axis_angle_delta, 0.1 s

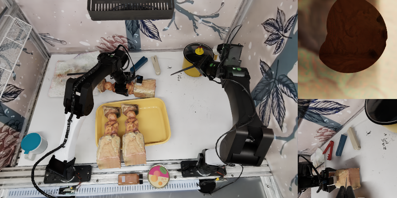R 401 -284 261, 71 41 -57, -19 -67 -72, 1. L 439 45 27, -4 -30 -95, -99 15 0, 76. Camera -129 -45 883, 50 -3 -86, -4 -100 1

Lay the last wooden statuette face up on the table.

right position: 0.0 0.0 0.0; rotation: 0.14 -0.82 0.55 0.1; gripper: 0.0
left position: -0.4 -0.3 0.1; rotation: -0.40 0.92 -0.06 1.3; gripper: 3.5
